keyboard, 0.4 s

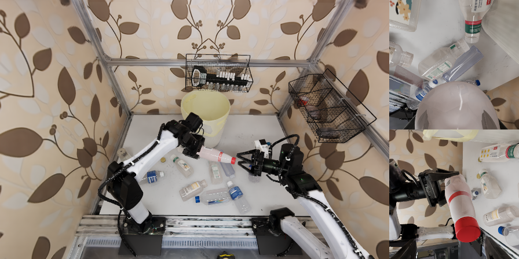R 193 607 330, -89 24 38, 26 96 1, 71. L 25 667 409, 41 90 16, 35 -32 88, 55. Camera 883, 0 77 63, 100 0 0

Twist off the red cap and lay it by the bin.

R> f1 x1 L> r1 x25
